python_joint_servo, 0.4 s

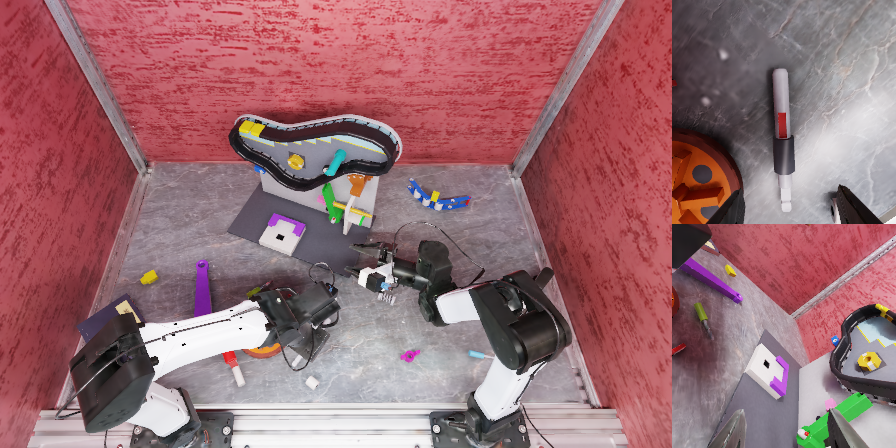R joints 21 102 33 62 -48 -56, 333 -46 154, 36 93 -10, 62 -15 77, 51. L joints -58 86 55 -44 -5 -21, 173 55 82, 21 -18 -96, -60 -80 2, 58. Camera -132 21 962, 57 -3 -82, -1 -100 3
right.servo_j([0.370, 1.776, 0.574, 1.076, -0.839, -0.970])
right.gripper.move(0.051)
left.servo_j([-1.004, 1.494, 0.955, -0.768, -0.088, -0.364])
left.gripper.move(0.058)

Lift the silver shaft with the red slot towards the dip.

left.servo_j([-1.003, 1.506, 0.922, -0.751, -0.096, -0.370])
left.gripper.move(0.059)
